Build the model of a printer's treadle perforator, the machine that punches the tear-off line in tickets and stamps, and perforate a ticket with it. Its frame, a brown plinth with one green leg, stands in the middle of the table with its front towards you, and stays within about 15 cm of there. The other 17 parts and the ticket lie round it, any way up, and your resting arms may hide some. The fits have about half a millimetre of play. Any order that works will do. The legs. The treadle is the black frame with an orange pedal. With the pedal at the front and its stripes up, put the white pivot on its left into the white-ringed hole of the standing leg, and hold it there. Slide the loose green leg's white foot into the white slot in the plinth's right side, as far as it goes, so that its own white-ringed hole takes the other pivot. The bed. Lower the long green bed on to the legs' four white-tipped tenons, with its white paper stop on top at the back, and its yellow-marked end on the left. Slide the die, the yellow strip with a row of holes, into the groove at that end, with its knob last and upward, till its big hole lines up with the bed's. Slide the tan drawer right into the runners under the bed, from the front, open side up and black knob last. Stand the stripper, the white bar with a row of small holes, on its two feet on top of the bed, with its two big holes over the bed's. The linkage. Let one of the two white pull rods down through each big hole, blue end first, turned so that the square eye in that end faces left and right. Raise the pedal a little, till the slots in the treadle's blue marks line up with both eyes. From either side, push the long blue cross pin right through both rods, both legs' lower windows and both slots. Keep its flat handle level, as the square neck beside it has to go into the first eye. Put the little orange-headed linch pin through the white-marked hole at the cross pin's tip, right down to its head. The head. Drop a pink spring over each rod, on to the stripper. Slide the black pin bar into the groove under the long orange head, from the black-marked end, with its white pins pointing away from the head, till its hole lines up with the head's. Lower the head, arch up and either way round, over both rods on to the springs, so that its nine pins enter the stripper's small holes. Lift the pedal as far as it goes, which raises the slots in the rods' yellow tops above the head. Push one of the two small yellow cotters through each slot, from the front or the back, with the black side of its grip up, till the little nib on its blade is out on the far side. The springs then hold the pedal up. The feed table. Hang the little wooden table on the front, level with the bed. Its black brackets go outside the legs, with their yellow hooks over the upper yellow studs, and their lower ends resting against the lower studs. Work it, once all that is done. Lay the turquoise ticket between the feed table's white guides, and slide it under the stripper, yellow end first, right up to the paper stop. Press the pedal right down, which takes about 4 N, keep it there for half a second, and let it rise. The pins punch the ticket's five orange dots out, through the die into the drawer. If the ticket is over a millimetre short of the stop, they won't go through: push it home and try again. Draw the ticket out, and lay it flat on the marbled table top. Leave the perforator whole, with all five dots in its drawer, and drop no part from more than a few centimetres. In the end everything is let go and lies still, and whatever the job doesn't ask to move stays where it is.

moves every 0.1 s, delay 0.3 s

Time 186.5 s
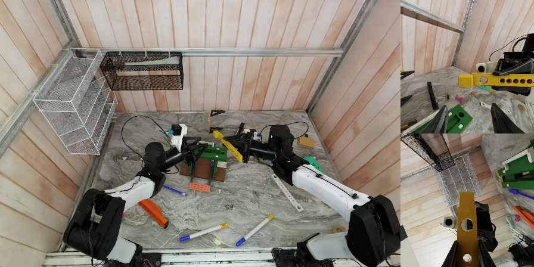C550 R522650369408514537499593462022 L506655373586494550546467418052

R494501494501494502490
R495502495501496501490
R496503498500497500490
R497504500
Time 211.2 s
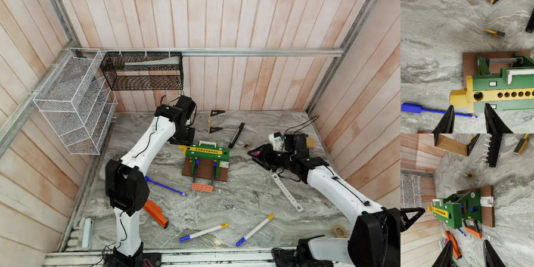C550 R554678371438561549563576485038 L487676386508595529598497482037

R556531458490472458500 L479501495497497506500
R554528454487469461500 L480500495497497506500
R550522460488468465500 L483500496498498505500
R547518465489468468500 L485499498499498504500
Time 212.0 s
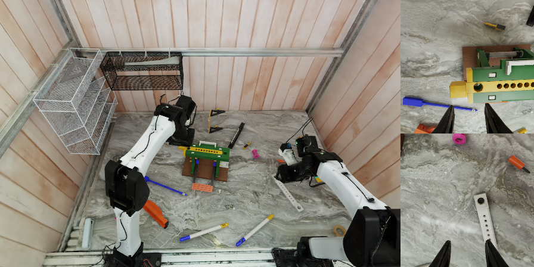C550 R586696356483595526597511523043 L485675383506597525599498483037

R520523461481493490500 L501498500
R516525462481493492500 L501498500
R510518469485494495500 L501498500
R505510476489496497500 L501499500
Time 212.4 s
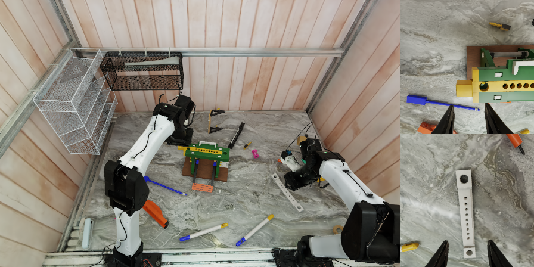C550 R596701350495599514593499537047 L483675383504597525599500484037

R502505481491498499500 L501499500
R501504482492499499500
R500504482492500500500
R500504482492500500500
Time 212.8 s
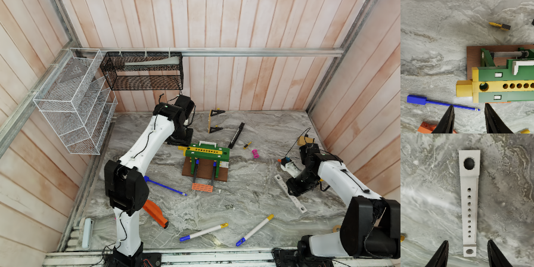C550 R599705345500600507591497541047 L483675383504597525599500484037

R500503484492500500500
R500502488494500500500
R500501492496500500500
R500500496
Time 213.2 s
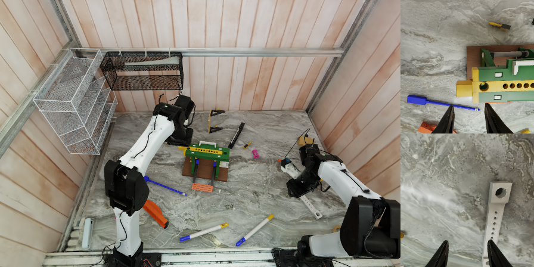C550 R599706344500600504591498542047 L483675383504597525599500484037

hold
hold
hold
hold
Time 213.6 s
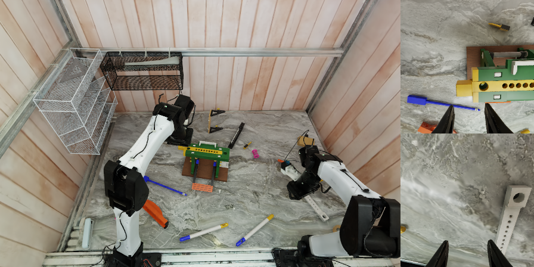C550 R599706341500600500591500542047 L483675383504597526599500484037

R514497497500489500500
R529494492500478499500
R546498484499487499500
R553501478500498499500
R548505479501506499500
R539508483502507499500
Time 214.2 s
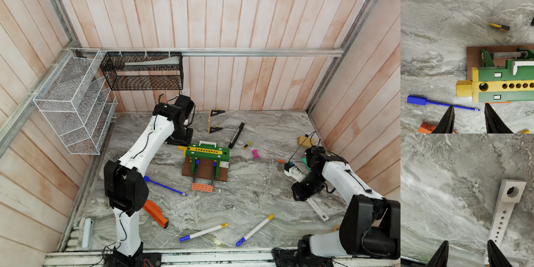C550 R605706339500600499588501547047 L483675383504597526599500484037

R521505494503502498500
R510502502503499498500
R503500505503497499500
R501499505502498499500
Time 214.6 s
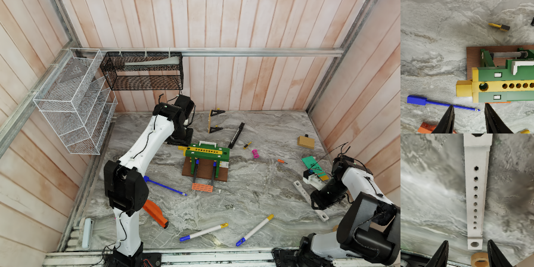C550 R620708331499600496592502539047 L483675383504597526599500484037

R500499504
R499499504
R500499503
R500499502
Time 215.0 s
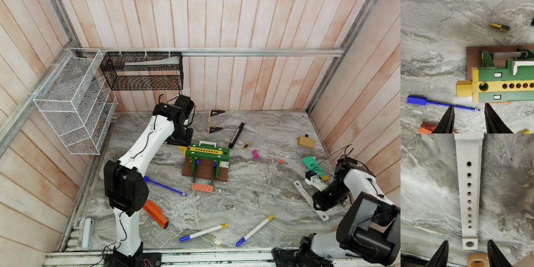C550 R622709331500600497592501540047 L483675383504597526599500484037

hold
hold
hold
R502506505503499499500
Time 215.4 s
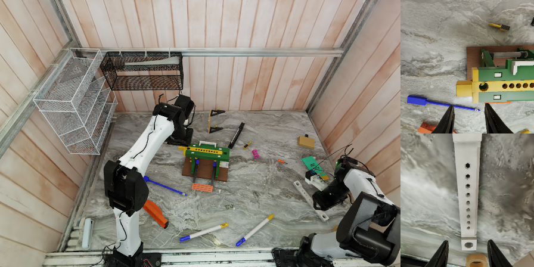C550 R622709332501600498592500540047 L483675383504597526599500484037

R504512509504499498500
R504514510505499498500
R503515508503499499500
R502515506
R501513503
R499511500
